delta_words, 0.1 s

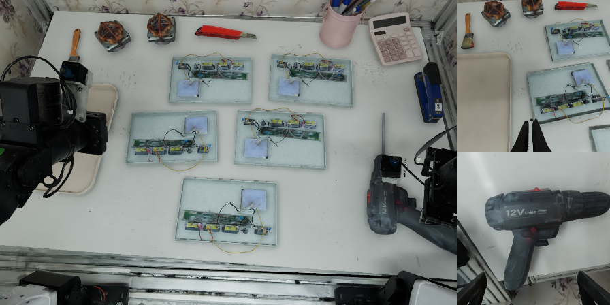R 366 600 186, 0 100 0, 29 0 96, 94. L -258 540 319, 10 72 69, 99 0 -14, 3. Camera 718, -1 91 42, 100 1 0

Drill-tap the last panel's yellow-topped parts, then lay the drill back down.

done
